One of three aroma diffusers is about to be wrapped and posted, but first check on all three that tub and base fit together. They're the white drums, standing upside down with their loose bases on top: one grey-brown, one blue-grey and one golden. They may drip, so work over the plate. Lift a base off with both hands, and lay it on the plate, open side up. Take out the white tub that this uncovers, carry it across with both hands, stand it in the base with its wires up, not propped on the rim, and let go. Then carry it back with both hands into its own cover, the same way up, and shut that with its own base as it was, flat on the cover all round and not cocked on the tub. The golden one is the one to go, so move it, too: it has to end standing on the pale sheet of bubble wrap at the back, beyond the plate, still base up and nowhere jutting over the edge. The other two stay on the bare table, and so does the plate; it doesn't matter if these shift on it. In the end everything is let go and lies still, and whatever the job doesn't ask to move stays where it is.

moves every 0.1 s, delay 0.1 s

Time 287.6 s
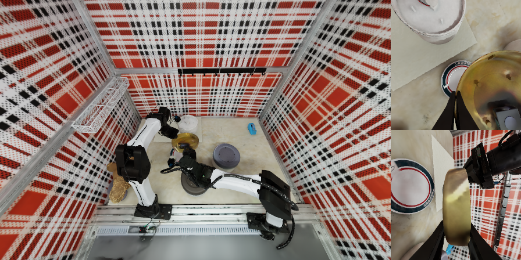C550 R488652339475533591499406534036 L469661367531593521584483449006

L500492501499500501520
L499485504
R501497500 L498477508
R501498500 L498474508
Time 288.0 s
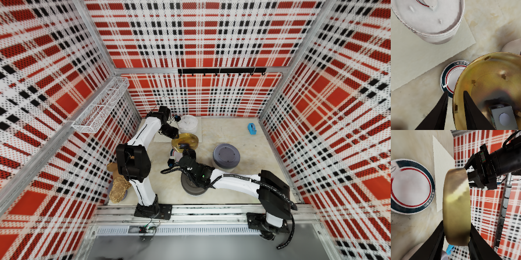C550 R488652339474533591498406534036 L469659368532593520584482449029

R501498500 L497478506
R501498500 L497484503
R501497501500502503490 L493488502499499502500
R502496502499503505490 L490490504501498502500
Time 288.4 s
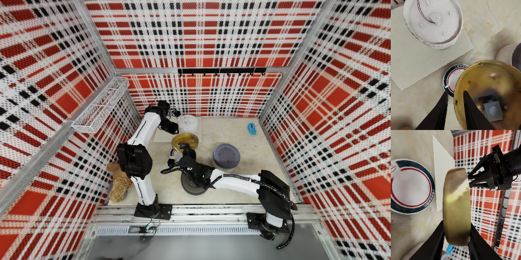C550 R488652339474533591498406534036 L469653371532592522584483449029

R502492505496506512490 L482483509504495502500
R502487509494509519490 L473475515508492502500
R501479516491514529490 L464467520511489503500
R500476520490517537490 L460464520512488503500
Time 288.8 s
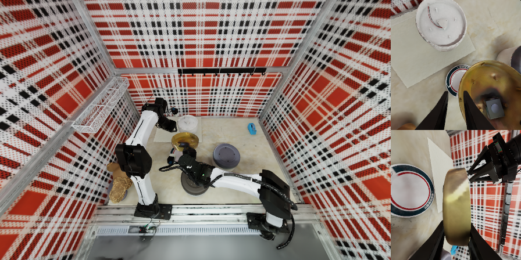C550 R488649340475533591510408537036 L465648373531591526586484452029

R499477523489519542490 L462464516511489504507
R498481524488519545490 L464467512510490504507
R496486526488519547490 L469472506508491504524
R495488528489518548490 L473477503507493504521
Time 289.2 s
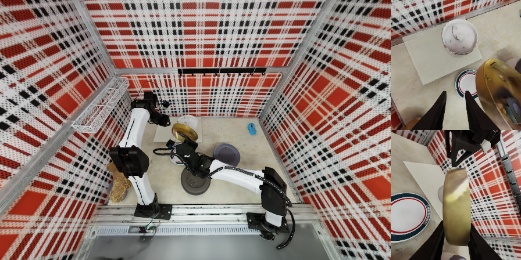C550 R486638348479531593553424538036 L455639378528588538591489459040

R493490529490517550490 L478480500506495504533
R492492530491517551490 L482479498507496504522
R491494532492516552490 L486480496507498504526
R491495533493515553490 L488481494507499504515
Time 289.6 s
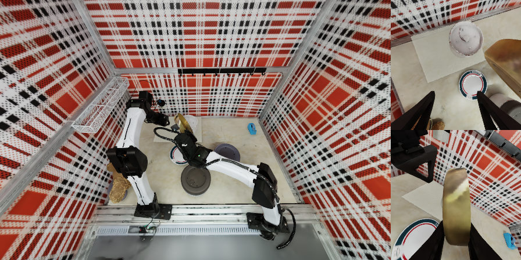C550 R484633359481529594587461529036 L450638379526588541592490463079

R492499534493513554490 L491484492507501503509
R492501535494513555490 L494489491507502503500
R492504537495511556490 L497493492507504502500
R491505538496510558490 L499494493507505502500
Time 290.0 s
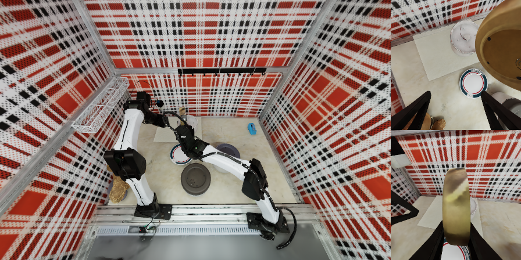C550 R482633370482526595598510516036 L449637376526587541592491463091

R493508538496508559490 L500494493508505502500
R494509539496507560490 L501495493509505501500
R496511539496505560490 L501495492510505501500
R497513539496504560490 L501494493511506501500
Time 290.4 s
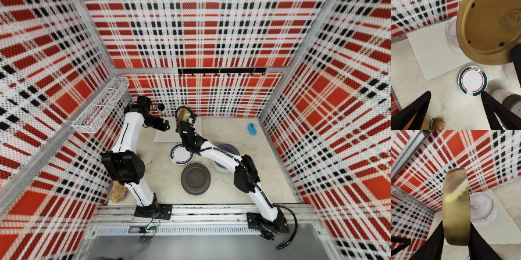C550 R482638383481521596581559503036 L450641373528587540590490458091

R500518537495502559490 L500494494512505501500
R502521536494501558490 L499495494513505501500
R504522532494500552490 L497495494515504501500
R505521528495499546490 L495494495517504501500
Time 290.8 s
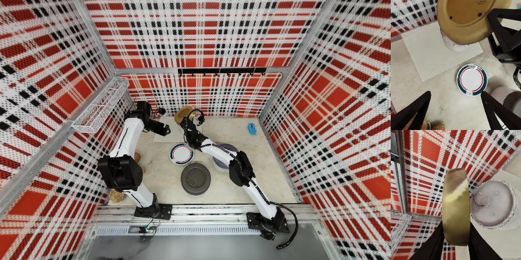C550 R484647395478518596540591492036 L451645368531585542588490454091

R503518519497498535490 L492493497518502501500
R501517513499498527490 L489493499519502501500
R497518505500498517490 L488494501518501502500
R496524502500498509490 L488495502516500502500
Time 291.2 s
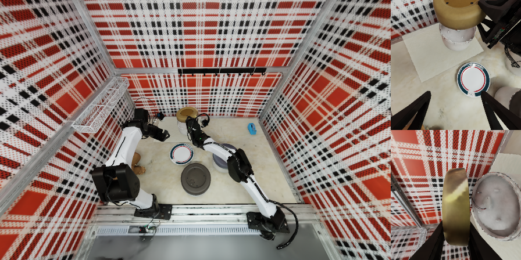C550 R488653403475514596509599487036 L449649364533581549587493452091

R495527499499498504490 L491493504514500503500
R495526498 L492492505511500503500
R496520498 L494489506510500503500
R496513498 L495488505508500503500
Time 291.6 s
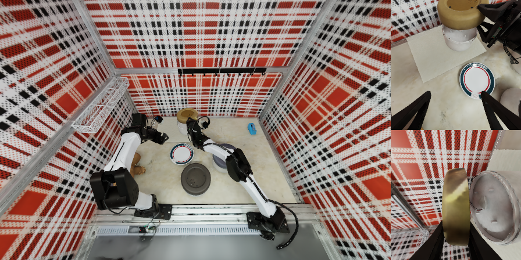C550 R488658404475514596504599487036 L447651363533578554588496452091

R496510498 L496488504507500502500
R496510498 L496487503507500502500
R497511498 L496488502507500502500
R497511497 L496488502506500502500
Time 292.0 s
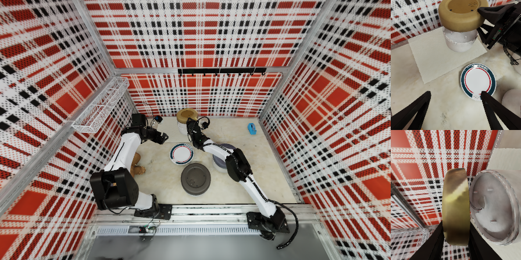C550 R488658404474513596503599487036 L447651364533577555588497452091

R497511498 L497490502505500502500
R497508498 L498494502503500502500
R497503499 L499497502
R498499499 L499499501
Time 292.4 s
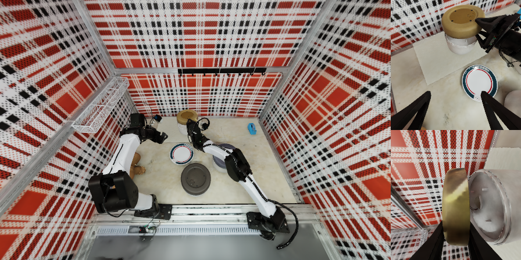C550 R487661403474514595503599486036 L446648364532575558587500452091

R499498499
R499498499
hold
hold
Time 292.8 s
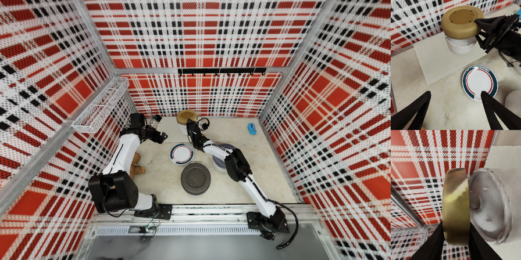C550 R487661403473514595503599487036 L446648364532575558587501451091

hold
hold
hold
hold
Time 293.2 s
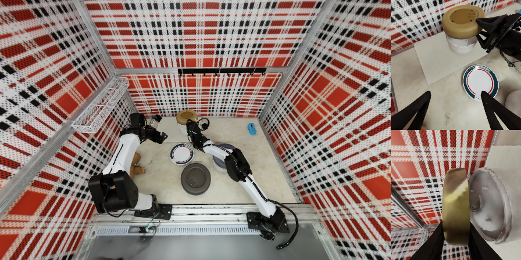C550 R487661403473514595503599487036 L446648364531575558588501452091

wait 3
R501501499501500500490
R501504499502499500490
R501509499
R500510499
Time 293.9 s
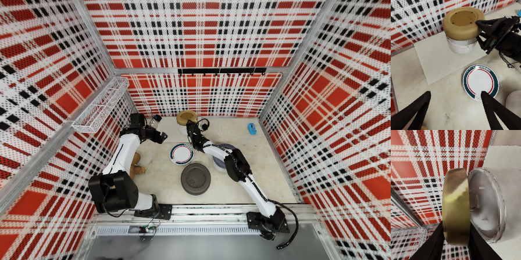C550 R487663403473514595503599486036 L446648364531575558588501452091

R500508500
R499509501
R499509501
R499508501
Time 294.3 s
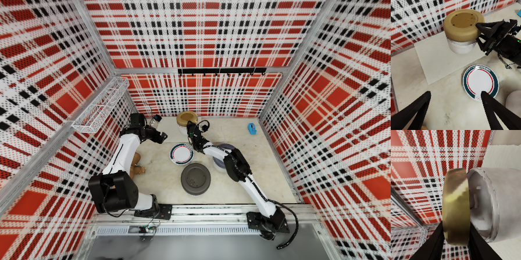C550 R487665402472512595502599488036 L446648364531575559588501452091

R500507501
R500505501
R500505501
R500505501
